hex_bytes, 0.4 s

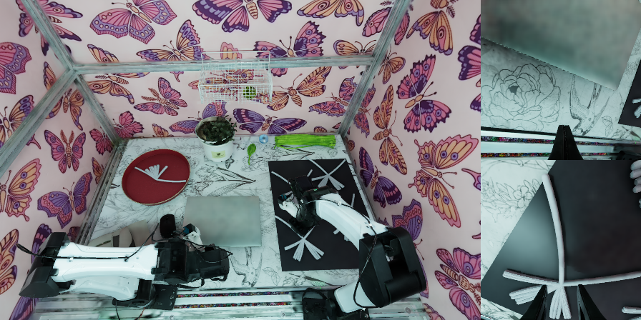R 204 825 336, -3 100 5, 77 -1 64, 29. L -102 772 216, 21 89 40, 87 -36 34, 0. Camera 881, -1 78 62, 100 2 0

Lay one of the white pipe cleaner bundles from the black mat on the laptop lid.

7D682F80D7EF809823B39800800800800800800FFF
